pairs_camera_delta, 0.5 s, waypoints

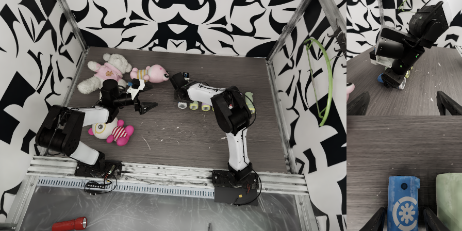R 54 -100 1075, 2 -1 100, 100 8 -2, 50. L -92 -88 888, 96 -16 24, 26 85 -46, 87. Camera 918, 2 -47 -88

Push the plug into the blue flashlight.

R: position x=+1 y=-9 z=-18 rotation rx=-0.1 ry=-0.5 rz=+0.2 grip=+1 | L: rotation rx=-0.2 ry=-0.2 rz=-0.3 grip=+1
